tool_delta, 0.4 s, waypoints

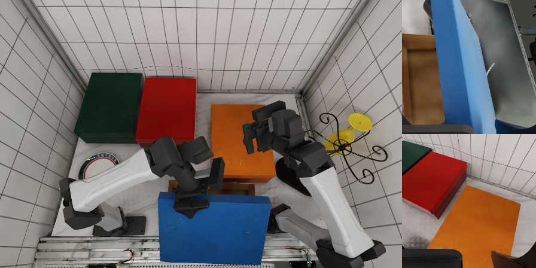R 191 673 334, -32 65 69, 91 0 41, 74. L -18 692 120, 44 78 -44, -19 -40 -90, 74. Camera 959, 1 89 46, 100 -1 0

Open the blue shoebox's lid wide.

R500500500 L509567499506497508500
